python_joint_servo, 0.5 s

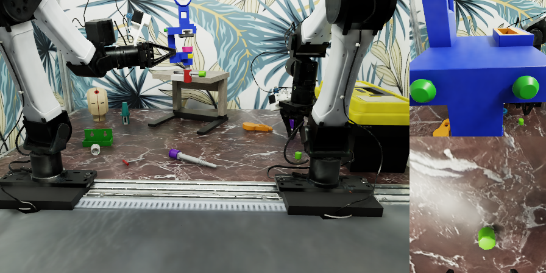R joints 3 73 44 -59 -1 -29, 196 -289 73, 2 3 -100, 53 -85 -2, 39. L joints -20 76 31 54 57 -7, 270 58 280, 22 -97 8, -98 -22 1, 26. Camera -658 -73 354, 95 4 -32, 4 -100 0
right.servo_j([0.060, 1.276, 0.769, -1.029, -0.021, -0.508])
right.gripper.move(0.039)
left.servo_j([-0.341, 1.326, 0.540, 0.947, 0.990, -0.124])
left.gripper.move(0.026)

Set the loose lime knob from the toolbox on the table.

right.servo_j([0.058, 1.295, 0.770, -1.022, 0.021, -0.527])
left.gripper.move(0.000)
